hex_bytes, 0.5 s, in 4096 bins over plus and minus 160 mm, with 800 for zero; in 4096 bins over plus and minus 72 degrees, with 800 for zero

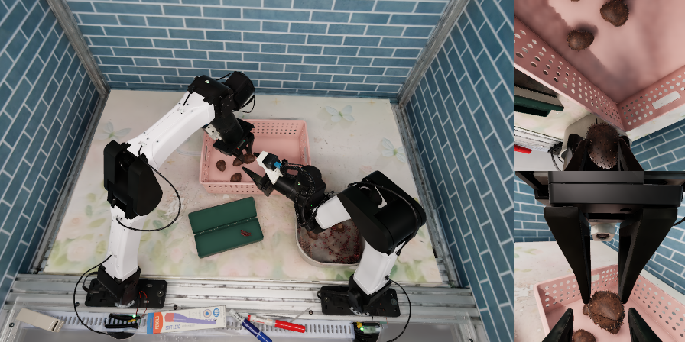R 4 721 471, -81 1 59, 58 -21 79, 48. L -15 704 487, 34 94 -3, 58 -18 80, 28. Camera 877, 2 85 53, 100 -2 0

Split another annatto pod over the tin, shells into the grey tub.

7FF8068017FE8007F97C1800800800800800800C1F
